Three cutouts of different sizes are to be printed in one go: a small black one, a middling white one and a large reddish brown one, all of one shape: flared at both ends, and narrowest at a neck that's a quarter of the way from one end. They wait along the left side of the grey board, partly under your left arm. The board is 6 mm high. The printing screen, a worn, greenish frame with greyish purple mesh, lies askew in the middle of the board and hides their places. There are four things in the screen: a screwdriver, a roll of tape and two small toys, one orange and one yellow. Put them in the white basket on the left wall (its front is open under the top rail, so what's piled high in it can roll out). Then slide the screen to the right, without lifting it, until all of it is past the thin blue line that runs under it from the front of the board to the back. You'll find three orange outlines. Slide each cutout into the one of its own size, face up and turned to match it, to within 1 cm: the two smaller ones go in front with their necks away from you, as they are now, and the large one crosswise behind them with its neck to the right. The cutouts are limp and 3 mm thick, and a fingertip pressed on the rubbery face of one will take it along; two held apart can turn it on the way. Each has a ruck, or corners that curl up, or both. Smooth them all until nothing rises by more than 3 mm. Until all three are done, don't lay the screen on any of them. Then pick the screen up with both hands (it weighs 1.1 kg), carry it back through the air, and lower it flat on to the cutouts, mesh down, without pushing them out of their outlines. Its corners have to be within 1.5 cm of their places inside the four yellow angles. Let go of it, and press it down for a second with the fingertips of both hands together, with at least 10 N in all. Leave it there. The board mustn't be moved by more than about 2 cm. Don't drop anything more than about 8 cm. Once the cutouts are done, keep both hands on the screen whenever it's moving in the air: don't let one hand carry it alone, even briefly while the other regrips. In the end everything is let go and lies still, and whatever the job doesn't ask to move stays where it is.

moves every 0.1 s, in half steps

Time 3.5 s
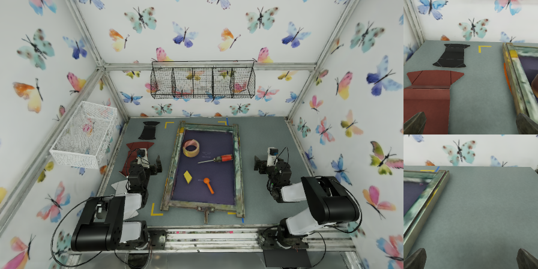C551 R584697369496533594600501504094 L433688364495527596600498506095

L561506507491526509494
L622510515481554516494
L669510522473576524491
L685508526471584527494
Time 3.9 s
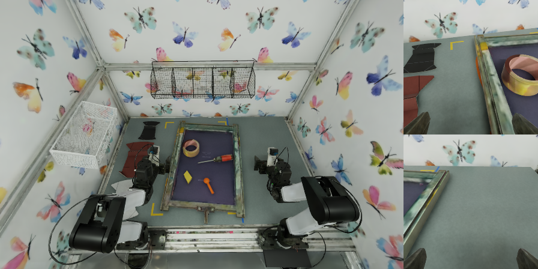C551 R584697369496533594600501504094 L451688367517534592598505480085

L684522520465586530491
L684540511460588532494
L682546503458588533492
L682544496460590532494
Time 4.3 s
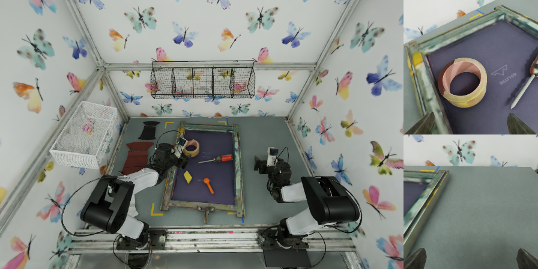C551 R584697369496533594600501504094 L481689373548552571578511439075

L680540493460590532491
L676542490460590532494
L672542485458592533491
L667544479456592534494
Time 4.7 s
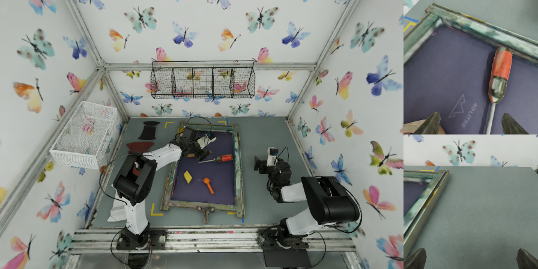C551 R584697369496533594600501504094 L513691379563568537542510410064

L603540465464566526500
L539538451471540518500
L490534441475520512500
L483518468483510506500
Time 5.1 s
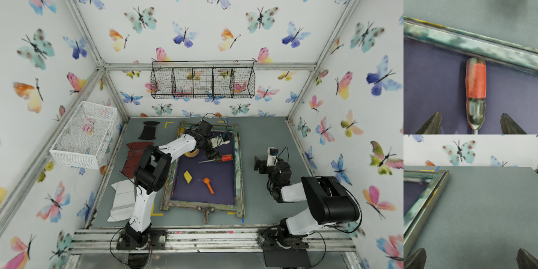C551 R584697369496533594600501504094 L524696375562577516521502402063

L490510483490508502500
L492506488492506502500
L497502495496504500500
hold
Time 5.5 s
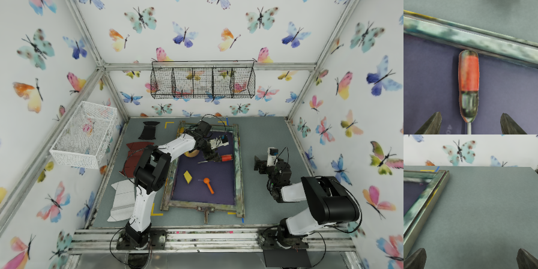C551 R584697369496533594600501504094 L522697373561578511519499402063

L505498502
L504500505
L502502504
L502504504
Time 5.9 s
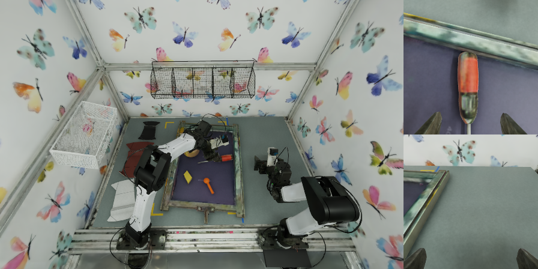C551 R584697369496533594600501504094 L522696373562578510518499402063

hold
hold
hold
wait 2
L511520506502498499500
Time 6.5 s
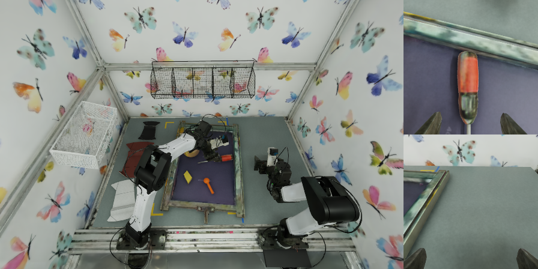C551 R584697369496533594600501504094 L522697373562578510518499402063

L522542509502496499500
L532562511
L535574508498494501500
L535564504
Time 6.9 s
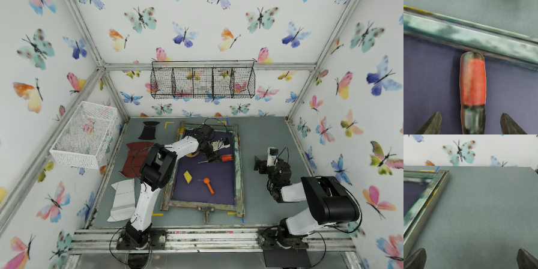C551 R584697369496533594600501504094 L526706375562578510519498402063

L533548504
L528532507503494501500
L522526509504494500500
L519520509504496500500
